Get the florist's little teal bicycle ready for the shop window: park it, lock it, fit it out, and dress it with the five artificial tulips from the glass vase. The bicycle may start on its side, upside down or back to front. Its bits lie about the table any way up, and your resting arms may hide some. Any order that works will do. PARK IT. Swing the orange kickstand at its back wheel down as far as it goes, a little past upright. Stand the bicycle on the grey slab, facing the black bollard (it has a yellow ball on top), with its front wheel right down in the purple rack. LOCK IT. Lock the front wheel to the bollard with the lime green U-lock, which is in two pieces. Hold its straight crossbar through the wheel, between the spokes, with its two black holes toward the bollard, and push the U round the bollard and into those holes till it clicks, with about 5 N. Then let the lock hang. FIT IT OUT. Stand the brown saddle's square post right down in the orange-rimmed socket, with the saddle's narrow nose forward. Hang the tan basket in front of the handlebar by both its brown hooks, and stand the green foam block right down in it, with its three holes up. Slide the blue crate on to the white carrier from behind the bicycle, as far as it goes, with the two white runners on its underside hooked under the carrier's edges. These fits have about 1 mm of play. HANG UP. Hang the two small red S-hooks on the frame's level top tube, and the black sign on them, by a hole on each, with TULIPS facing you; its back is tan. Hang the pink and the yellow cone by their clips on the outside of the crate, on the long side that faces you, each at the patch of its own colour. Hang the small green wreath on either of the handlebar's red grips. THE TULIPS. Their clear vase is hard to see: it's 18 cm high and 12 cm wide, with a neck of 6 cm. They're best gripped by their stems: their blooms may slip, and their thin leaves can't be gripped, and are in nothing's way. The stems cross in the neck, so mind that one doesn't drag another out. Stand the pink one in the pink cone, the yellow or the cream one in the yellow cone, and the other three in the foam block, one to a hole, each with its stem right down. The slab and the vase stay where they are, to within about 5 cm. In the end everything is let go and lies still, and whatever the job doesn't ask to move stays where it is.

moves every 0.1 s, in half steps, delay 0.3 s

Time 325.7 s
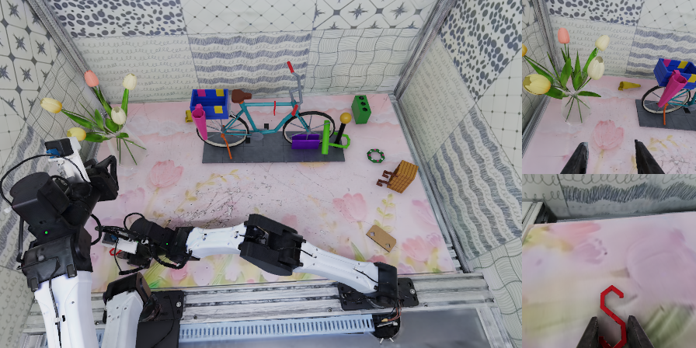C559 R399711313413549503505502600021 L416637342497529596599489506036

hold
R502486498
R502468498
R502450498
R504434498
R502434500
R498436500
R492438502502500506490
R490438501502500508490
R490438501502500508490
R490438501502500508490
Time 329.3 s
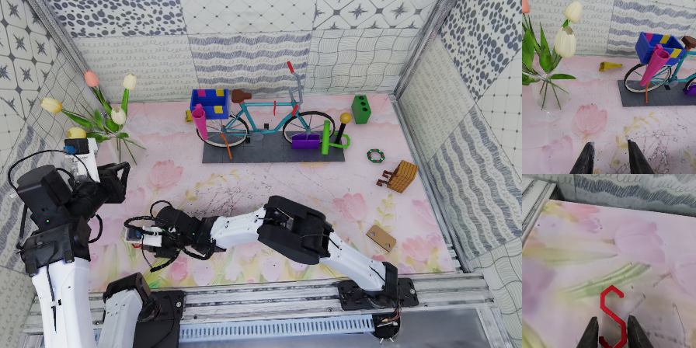C559 R419702317413549504495485599021 L422645342516541590598483490024

R574456502530476508490 L548512496488536491500
R576456506530476506490 L548512496488536491500
R576456508530476506490 L550512495488538491500
R578460508530474504490 L550512497489538489500
R580466506528474501490 L548510494489538489500
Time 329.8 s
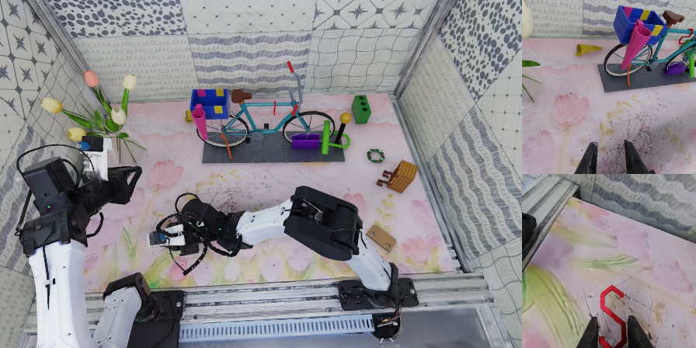C559 R434694317411545500484467593021 L428650343533549580594476476020

R579472512528472497490 L548512494489538489500
R583478516526472495490 L548512494489538489500
R579488516524472491490 L548508492491538488500
R581496522523470489490 L548508492489538487500
R579502526523468487490 L548508492489538487500
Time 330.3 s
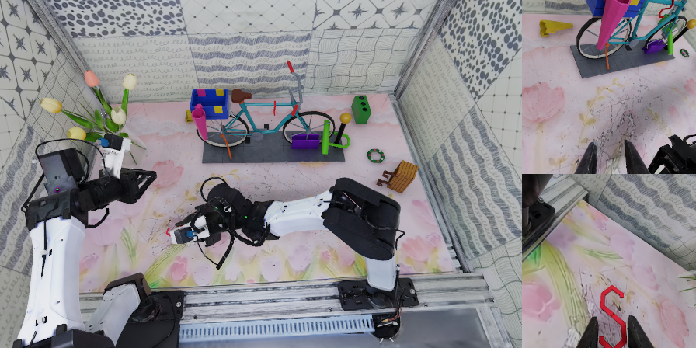C559 R449682320409541497475449582021 L435657343551556565586467462020

R579508528519468485490 L548508492489536485500
R574512536517468483490 L547508490489534485500
R568512542517468485490 L547508490487534485500
R560504549517468487490 L546506492487534485500
R553502555515468489490 L546508492487536483500
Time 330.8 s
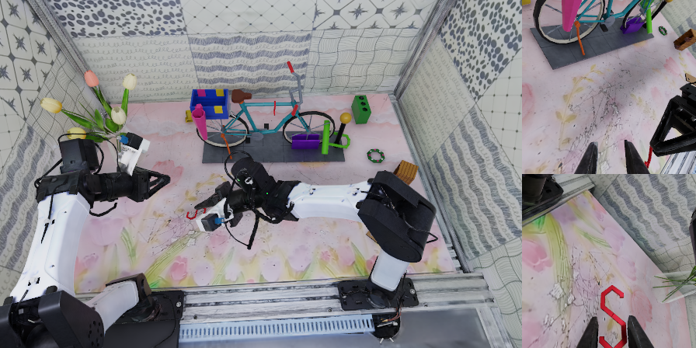C559 R462675329410543494464435567021 L442662343565559548576458450020

R547508554511468489490 L545508490485534483500
R542520548507470486490 L543506490487532483500
R535540528497474484490 L535498490491524484500
R526548499491480486490 L537500488489526483500
R517544483485486487490 L539502490485528481500
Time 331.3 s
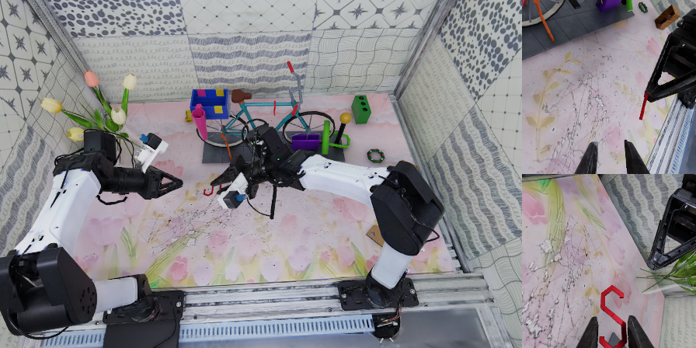C559 R472669344412547491455426550021 L449667343575561528563449441020

R511538481484490491490 L540504492483530481500
R509532484484492493490 L531498490487522483500
R507532488484494493490 L529492487489518483500
R507532488484494493490 L527488489491516484500
R505528490486496493490 L526492491489516483500
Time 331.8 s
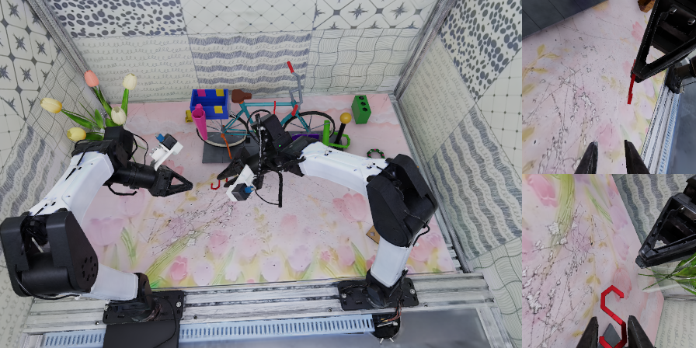C559 R475671348415551487449426544021 L454671343580559511551442436020

R504516494490498495490 L524496491487516483500
L524494491487514485500
R500494502 L524492491487514485500
R498496504 L522490491489512485500
L516488491491508486500
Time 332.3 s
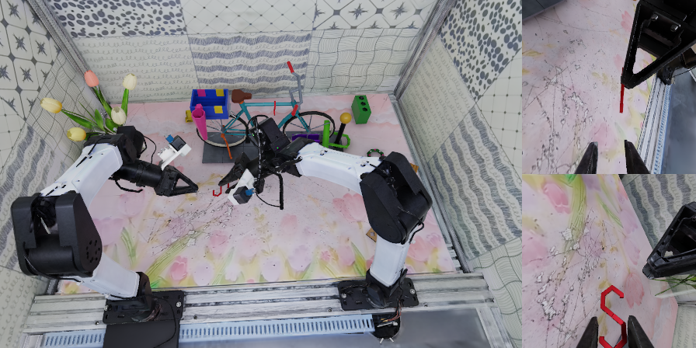C559 R475675346417552481445431547021 L457674343582557500543438434020

L512484491491504488500
L510482493493502488500
L510482493493502488500
L510482495493500488500
L508486494493500490500
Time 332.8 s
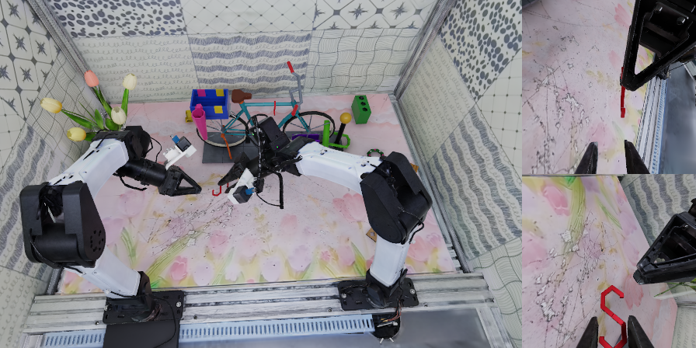C559 R475674346417552481446430547021 L459675343583556495539436433020

L506490496494500494500
L504496498
hold
hold
hold
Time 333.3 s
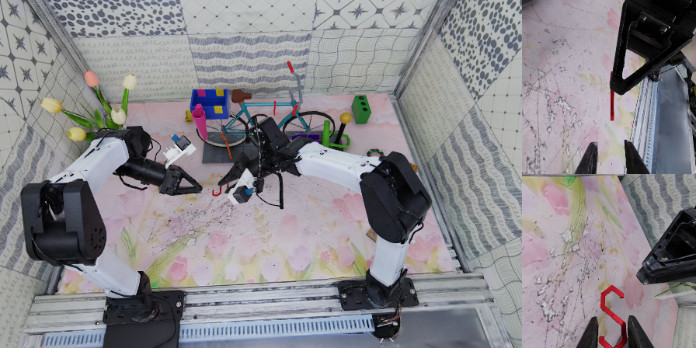C559 R475675346417552480446431547021 L460673342585552493535433435020

hold
L510510499500502498500
L520518497500502496500
L526522497
L524524497498500496500
L522522499
L520520501
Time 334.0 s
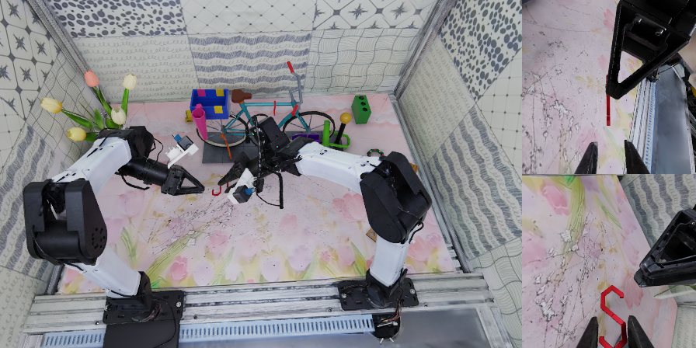C559 R475675346417552481446430547021 L462673342586550491533432434020

L520520499
L518518501
L514512501
L512510501
L512510501
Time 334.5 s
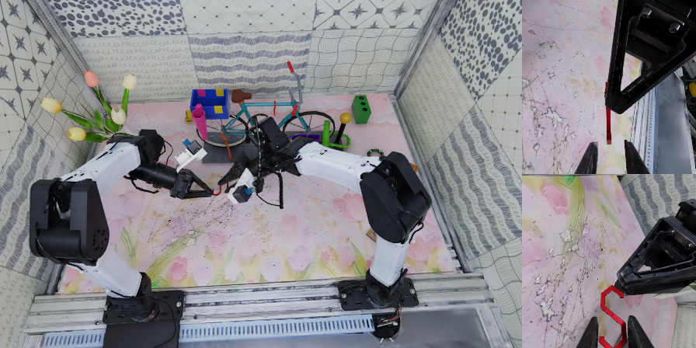C559 R475675346417552481446430547021 L467676341586549490531431434020

L512508499
L512506499
L510504501
L506502500
hold
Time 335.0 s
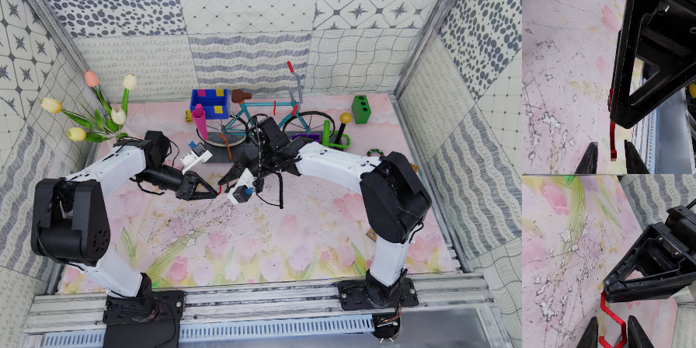C559 R475675346417552481446430547021 L470679341586549489531431435020

hold
hold
L500498496
L500496496
L500494500
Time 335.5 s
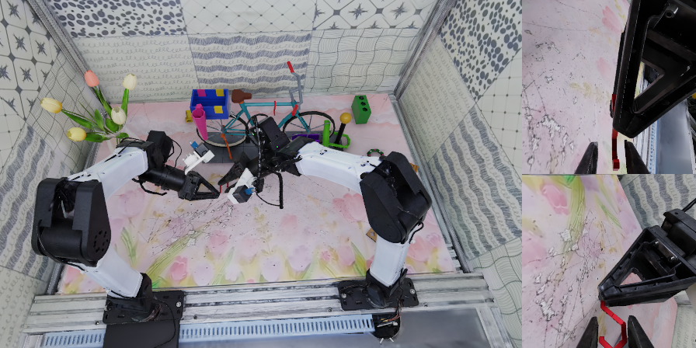C559 R475675346417552481446430547021 L471679341586549490532431435020

L500496500
hold
hold
hold
hold
